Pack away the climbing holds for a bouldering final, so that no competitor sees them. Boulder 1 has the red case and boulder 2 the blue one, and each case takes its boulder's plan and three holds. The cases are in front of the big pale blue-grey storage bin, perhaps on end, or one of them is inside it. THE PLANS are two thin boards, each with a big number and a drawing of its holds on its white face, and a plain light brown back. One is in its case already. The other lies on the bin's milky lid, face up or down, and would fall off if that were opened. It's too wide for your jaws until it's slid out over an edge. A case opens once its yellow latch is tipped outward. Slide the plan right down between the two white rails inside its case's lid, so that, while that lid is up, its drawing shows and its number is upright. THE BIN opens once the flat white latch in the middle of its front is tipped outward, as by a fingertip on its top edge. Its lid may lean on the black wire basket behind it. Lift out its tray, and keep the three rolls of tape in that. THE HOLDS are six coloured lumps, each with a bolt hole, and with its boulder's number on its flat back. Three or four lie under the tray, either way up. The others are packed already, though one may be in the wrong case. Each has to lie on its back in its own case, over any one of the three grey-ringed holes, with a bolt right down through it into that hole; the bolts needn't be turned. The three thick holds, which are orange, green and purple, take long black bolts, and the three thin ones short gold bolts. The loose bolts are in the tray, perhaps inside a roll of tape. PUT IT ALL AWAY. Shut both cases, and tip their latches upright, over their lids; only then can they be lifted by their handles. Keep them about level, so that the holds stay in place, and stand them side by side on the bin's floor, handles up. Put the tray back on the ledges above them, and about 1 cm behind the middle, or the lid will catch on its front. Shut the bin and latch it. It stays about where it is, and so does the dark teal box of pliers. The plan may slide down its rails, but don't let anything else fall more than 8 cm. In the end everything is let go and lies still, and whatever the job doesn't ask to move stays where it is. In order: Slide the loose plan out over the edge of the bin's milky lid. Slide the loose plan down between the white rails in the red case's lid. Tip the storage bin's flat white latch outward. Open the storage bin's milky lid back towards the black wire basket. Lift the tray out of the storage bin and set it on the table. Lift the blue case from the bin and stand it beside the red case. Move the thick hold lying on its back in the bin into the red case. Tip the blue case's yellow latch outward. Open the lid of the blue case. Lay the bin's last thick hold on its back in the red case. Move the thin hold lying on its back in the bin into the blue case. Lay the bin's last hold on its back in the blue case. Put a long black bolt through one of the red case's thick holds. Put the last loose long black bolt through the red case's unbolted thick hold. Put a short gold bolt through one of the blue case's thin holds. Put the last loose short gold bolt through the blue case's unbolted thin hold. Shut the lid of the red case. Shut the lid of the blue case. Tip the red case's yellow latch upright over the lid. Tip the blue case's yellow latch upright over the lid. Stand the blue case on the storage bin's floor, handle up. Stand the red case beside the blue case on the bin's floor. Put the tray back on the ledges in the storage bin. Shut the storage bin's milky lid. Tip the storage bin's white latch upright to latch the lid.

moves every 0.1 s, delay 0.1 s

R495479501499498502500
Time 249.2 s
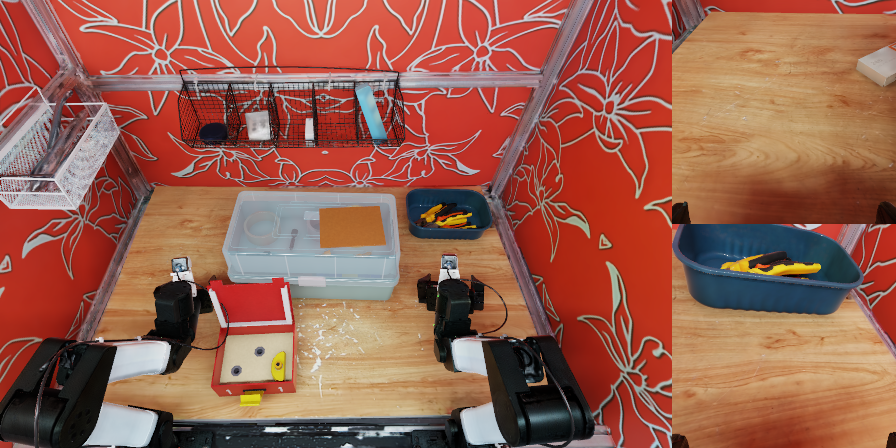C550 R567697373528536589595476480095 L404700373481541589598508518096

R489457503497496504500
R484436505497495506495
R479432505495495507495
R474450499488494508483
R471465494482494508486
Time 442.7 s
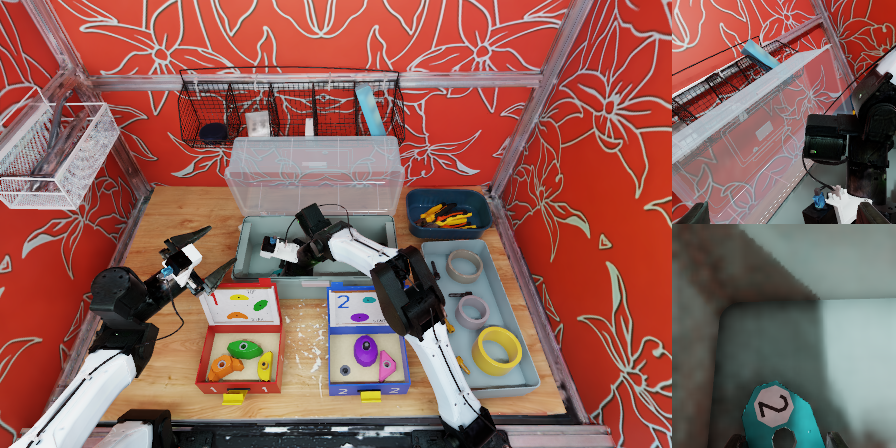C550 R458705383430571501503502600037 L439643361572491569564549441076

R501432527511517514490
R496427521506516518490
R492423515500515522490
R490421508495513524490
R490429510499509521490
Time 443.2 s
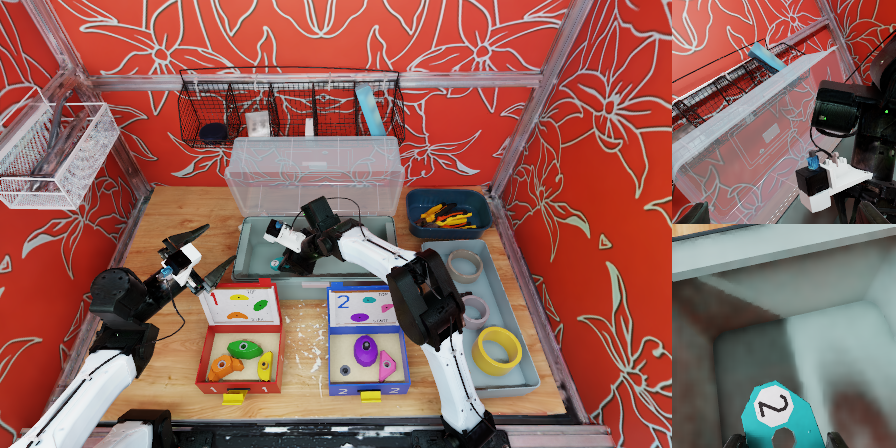C550 R460693384427567513524507597037 L438642361570489570565550443076

R486427505497506523490
R485428502494505524490
R484425500491505526490
R484422499490505528490
R484420499489505529490
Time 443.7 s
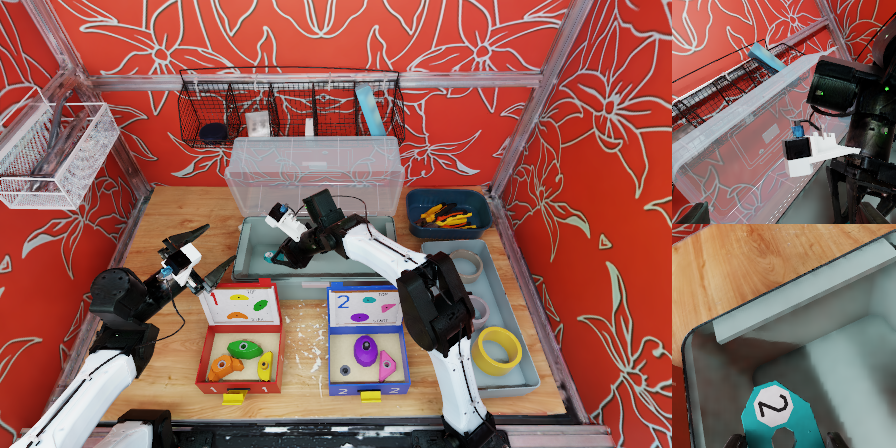C550 R458682382420559512534529589037 L438642361570489570565549442076

R485421498489505529490
R485422498489505528490
R486423497489505528490
R487422496489504528490
R488422495489504528490
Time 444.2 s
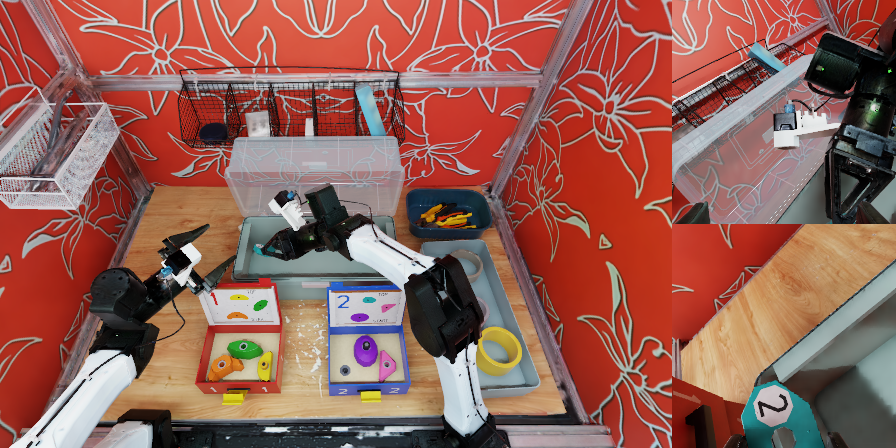C550 R455672380412546509537556574037 L438642361570489570565549442076

R489421495489503528490
R491422494489503528490
R492424493490503528490
R494426491490503527490
R494426491490503527490
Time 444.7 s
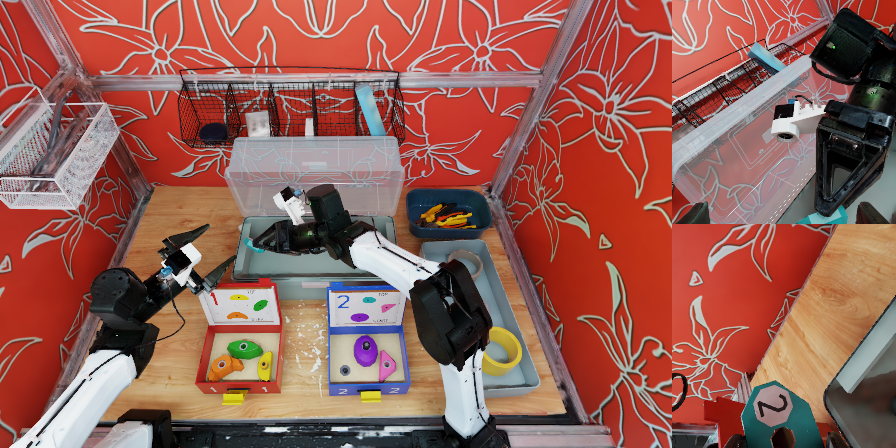C550 R452663376405530508530584546037 L438642361570489570565549442076

R495426492492503527490
R497427493496503526490
R499430494499502524490
R500434498504502521490
R501436499506502520490
